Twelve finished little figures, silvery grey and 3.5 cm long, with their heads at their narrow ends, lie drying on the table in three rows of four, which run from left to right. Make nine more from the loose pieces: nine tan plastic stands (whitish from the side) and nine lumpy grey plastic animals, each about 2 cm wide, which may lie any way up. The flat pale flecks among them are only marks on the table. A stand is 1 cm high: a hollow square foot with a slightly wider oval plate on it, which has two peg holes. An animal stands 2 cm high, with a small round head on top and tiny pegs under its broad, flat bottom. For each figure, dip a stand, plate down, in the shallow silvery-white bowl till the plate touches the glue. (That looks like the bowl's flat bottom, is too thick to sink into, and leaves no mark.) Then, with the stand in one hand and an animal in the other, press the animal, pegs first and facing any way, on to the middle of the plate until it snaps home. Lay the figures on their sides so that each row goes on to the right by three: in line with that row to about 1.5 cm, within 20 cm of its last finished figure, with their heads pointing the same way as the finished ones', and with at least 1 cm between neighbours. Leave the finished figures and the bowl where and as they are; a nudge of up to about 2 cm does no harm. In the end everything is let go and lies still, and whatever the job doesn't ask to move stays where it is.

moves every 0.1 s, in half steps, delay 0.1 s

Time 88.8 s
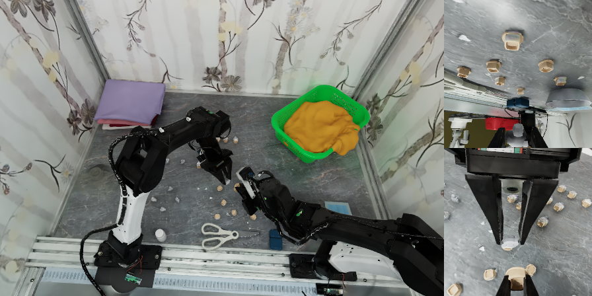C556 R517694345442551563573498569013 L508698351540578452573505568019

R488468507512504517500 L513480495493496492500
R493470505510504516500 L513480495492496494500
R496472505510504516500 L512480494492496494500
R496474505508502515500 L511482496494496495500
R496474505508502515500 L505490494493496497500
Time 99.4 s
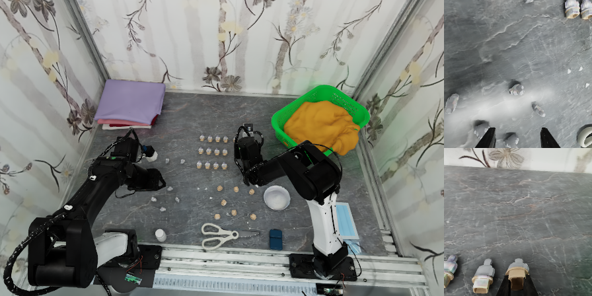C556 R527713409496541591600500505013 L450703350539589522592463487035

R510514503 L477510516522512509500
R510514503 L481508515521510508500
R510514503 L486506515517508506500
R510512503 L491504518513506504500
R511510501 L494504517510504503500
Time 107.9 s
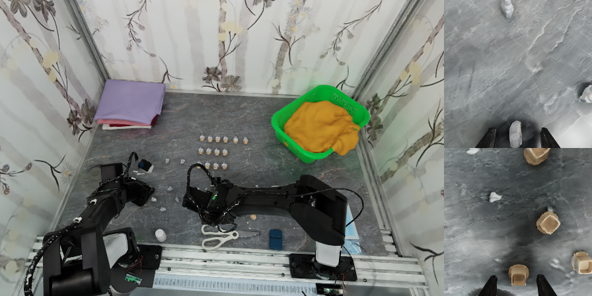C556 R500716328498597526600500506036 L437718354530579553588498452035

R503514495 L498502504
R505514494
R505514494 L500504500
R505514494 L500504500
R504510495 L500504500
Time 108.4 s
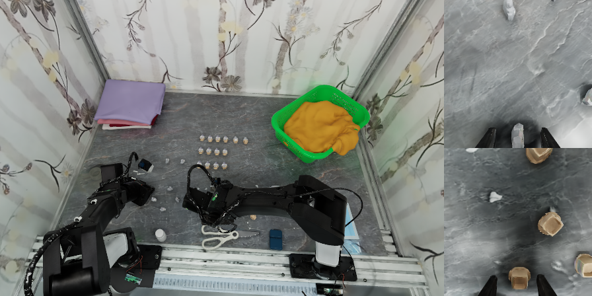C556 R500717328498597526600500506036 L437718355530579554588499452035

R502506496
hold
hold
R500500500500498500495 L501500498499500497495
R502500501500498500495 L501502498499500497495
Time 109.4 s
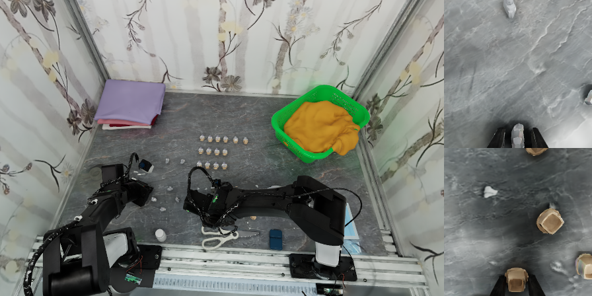C556 R501718327499597526600500507021 L437719355529579554588499453020

R499498502500500500491 L502498501501500498492
R497496501500500500493 L502498501501502498494
R497496501499500502494 L502498501500500500495
R497496501499500502495 L500498500500500500495
R497498501501500503495 L499498502500500500495
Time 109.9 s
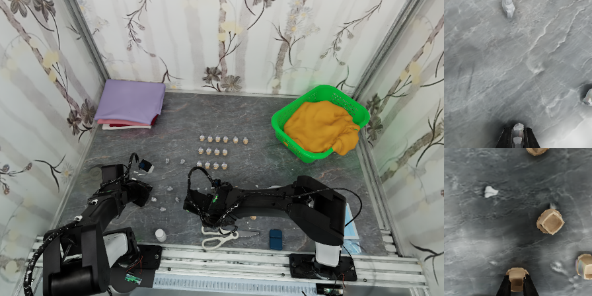C556 R501718327498597526600500507013 L437719355530579554588499453009

R497498501501500503505 L499498502500500500505
hold
hold
hold
hold
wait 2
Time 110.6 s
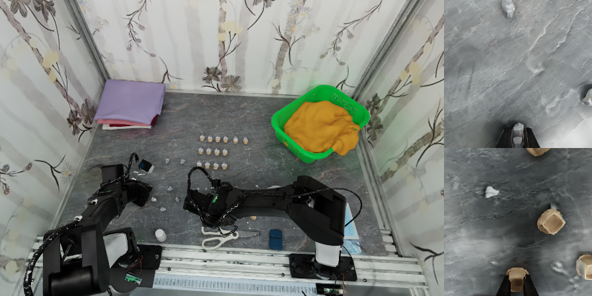C556 R501718327498597526600500508013 L437719355530579554588499453009

hold
hold
hold
hold
R504484502 L502488501501500498500
R507468503499498497500 L504478502500500496500
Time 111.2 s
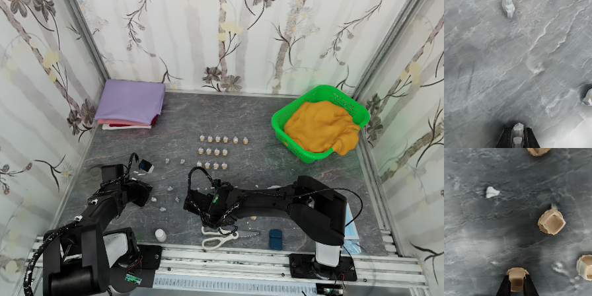C556 R501718327498597526600500508013 L437719355530579554588498453009

R522436509498492499500 L513456504500498482500
R535408515500484500500 L523440507498496472500
R554414526500480500500 L532440507493496463500
R571438532501478498500 L539450501491496460500
R580470528499478493500 L539462497489496459500
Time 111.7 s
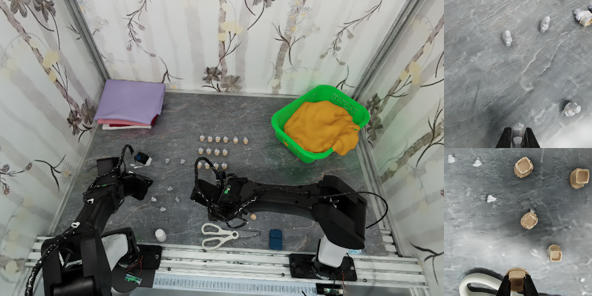C556 R505706330493596526599503514013 L440709358538574555588489454009

R590498521496476489500 L545472495486496460500
R584502523497474492500 L547474500488498461500
R583500527497472496500 L551474505488498461500
R551496523500476500500 L542480505492500471500
R546496524502474501500 L542478509494500471500
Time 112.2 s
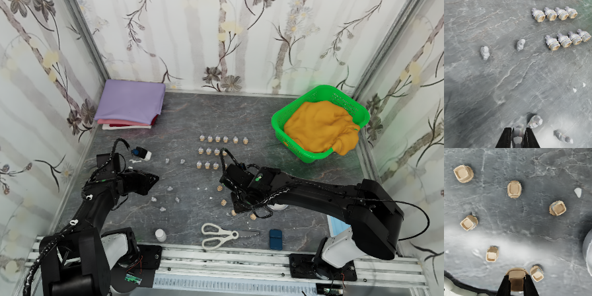C556 R525704335495597524597499524013 L447705357553568551584465459009

R549498528502470501500 L543476516495500469500
R566500530502466501500 L550474520494500466500
R550496526502474501500 L540476519497500474500
R546496524504468502500 L541470520498500472500
R550500529501462503500 L544468524497500470500
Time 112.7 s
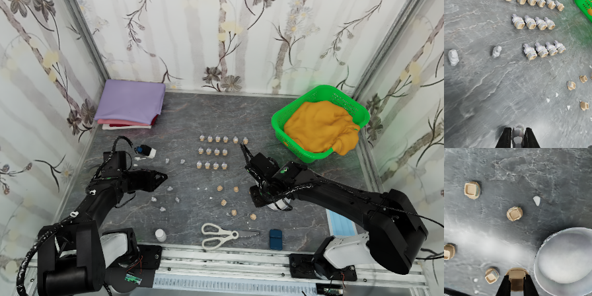C556 R537704340492597523594499534013 L454703358563562546578450462009

R564502529501460503500 L551468523496502467500
R563508530504458502500 L557460525492502461500
R554518526505452503500 L563450526490502455500
R534536517504458502500 L567442528487504449500
R518550509503468504500 L567436528486504447500
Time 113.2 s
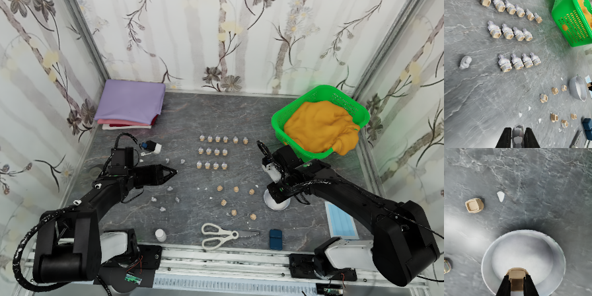C556 R551706345488597521586499550013 L462700361574552542566433467009

R502548496505478504500 L567432528483506447500
R498542490505486504500 L567430526483508447500
R501532489505492504500 L568428524483510447500
R503520490506496505500 L567428523482512449500
R500510496505498507500 L565426522484512450500
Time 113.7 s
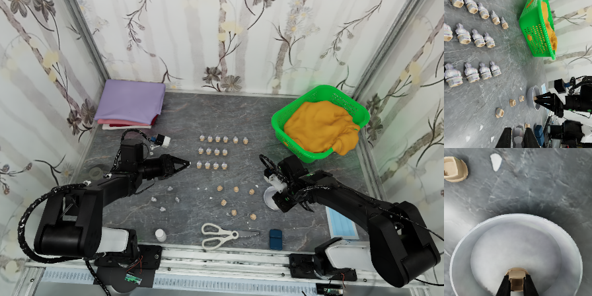C556 R556716341486597520579499561013 L476691365589531532539410481009

R502514492 L561426521485514453500
R498500499 L548432516491512463500
R494486504 L536438513497508470500
R488460516496498500500 L521450508505504480500
R479434530498498504500 L513466504506502487500
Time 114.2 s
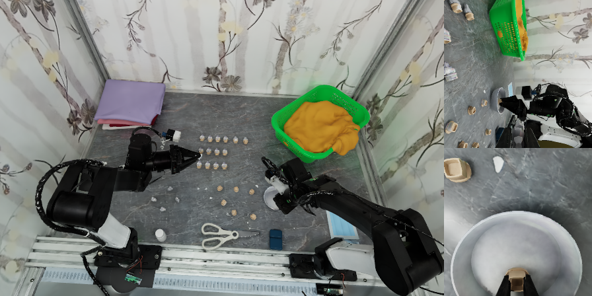C556 R556715341484596522579499562013 L485684368596514524516402493009

R475428537 L506478501508502493500
R472430535505494513500 L506484501506502496500
R469436527507492519500 L504490500508502497500
R473450520505492518500 L504492500507500499500
R466440530514490527500 L504494502505500498500
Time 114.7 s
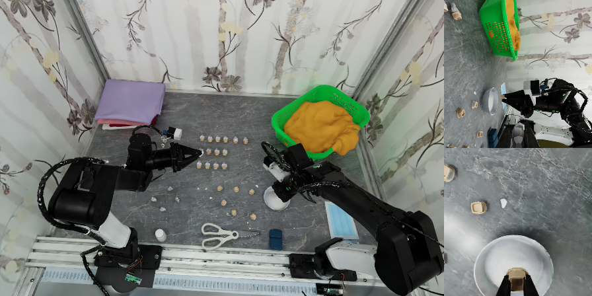C556 R552704347479594526578500563013 L486681368597510523512401492009

R458430540521488535500 L502496501
R453424546531486542500 L505496504
R445416554538484545500 L509494504
R442414556541484549500 L518488509497500496500
R445420554539482548500 L526480515495500496500
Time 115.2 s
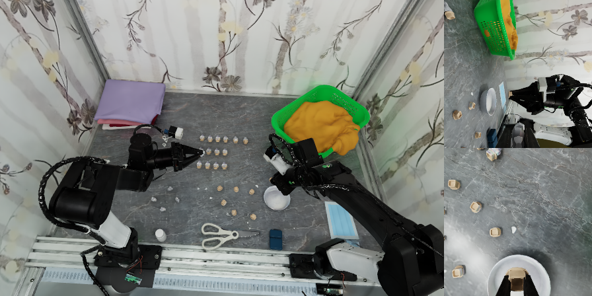C556 R547693353460584536573506568013 L488680368597508522511401490009

R448426548539484548500 L540470524493500492500
R449426546542482547500 L549462528490500489500
R449420546544484548500 L556456531487500485500
R450414549545484549500 L555456533485500484500
R451410550547486549500 L557452534485500481500
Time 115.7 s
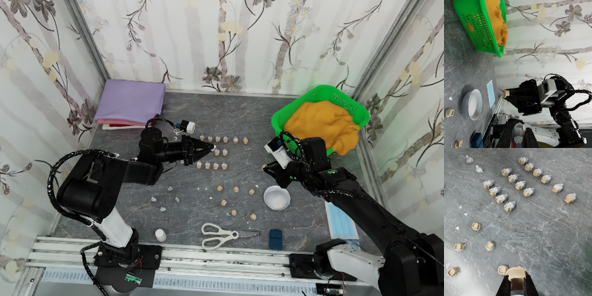C556 R541685358440566546567509574013 L496674370599504516505400492009

R452408548549486550500 L557448534483500481500
R453406546549486550500 L557448534483500481500
R456404545549488550500 L557446534481502480500
R457404544549488550500 L552450530483500481500
R458402540549488550500 L550456526484500483500
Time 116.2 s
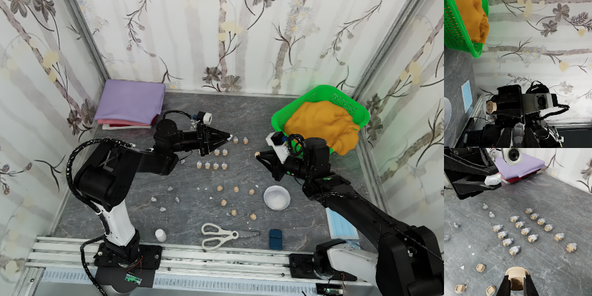C556 R533676366423534554559507580013 L511665375599493509493400502009

R466408533545490544500 L534468521486498487500
R473414525540492537500 L520478519491496491500
R481422517536494531500 L510486516492494494500
R483430512532494526500 L506490514494492495500
R482444509524494523500 L508490515495492496500
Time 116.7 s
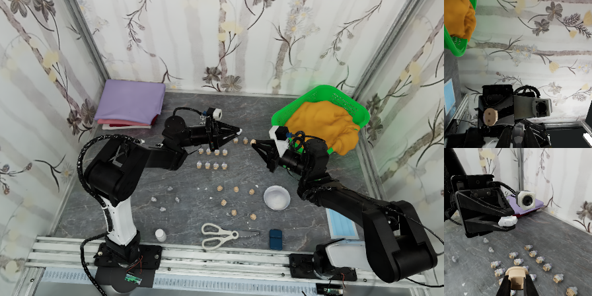C556 R529668371418510556557504582013 L517660376599488506488401508009

R483452507524494520500 L509492513497492496500
R485456508522496519500 L506494514497492496500
R488464506517496515500 L505496513497492496500
R493468501512498512500 L502498514496492498500
R494474499509498509500 L499496515499492497500
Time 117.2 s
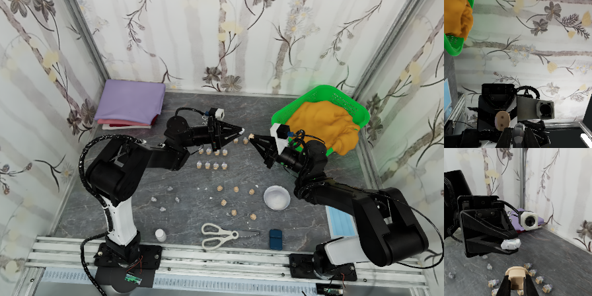C556 R527662373417496555555501584013 L519659376599487506486401510009

R494480499507498508500 L498496514499492497500
R494484499506498505500 L498496514499492497500
R496486500506498505500 L498498513498494499500
R496490503 L500498509
R496494503 L499500506
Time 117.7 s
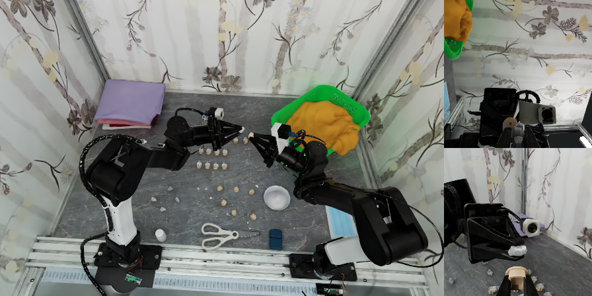C556 R527660373416492554554500584013 L519659377599486509485402509009

R497496501 L498502504
R499494502 L499504502
R499496502 L500506500
L500504500
L500506500
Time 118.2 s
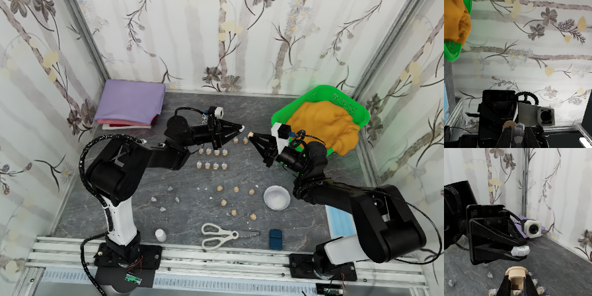C556 R526660373416491553554499584013 L519658378599486510485402509009

L501504498
hold
hold
hold
hold
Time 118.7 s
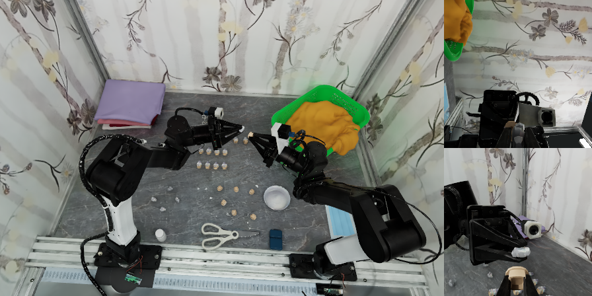C556 R526660373416491553554500584013 L519659378599486510485402510009

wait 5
L501502498
L501504498
L502508496
L503514495
L505514494
L505516494
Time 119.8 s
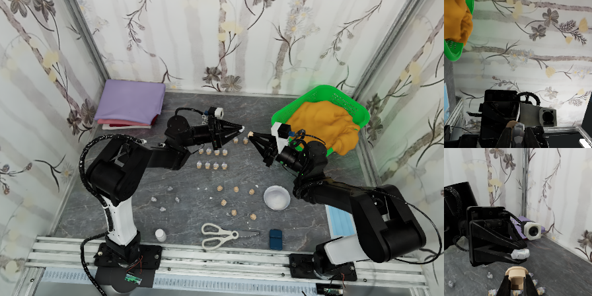C556 R526660373416491553554499584013 L519659378599487510486402510009

L506512492
L506508492
L506508492
L505508494
L502508496
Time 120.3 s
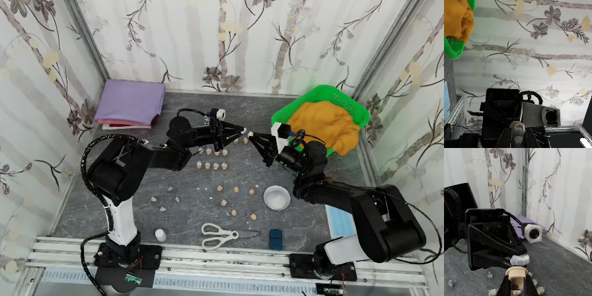C556 R526660373416491553554500584013 L520660377599487509486402511009

L501506498
L499508497
L499508497
L499506497
hold
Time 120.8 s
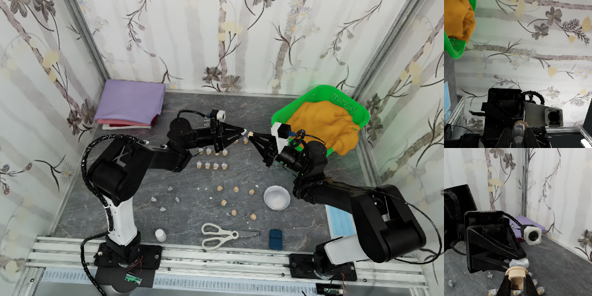C556 R526660373416491553554500584013 L521661376599487509486402511009

hold
L503498499
L506500496
L512498493
L517498488
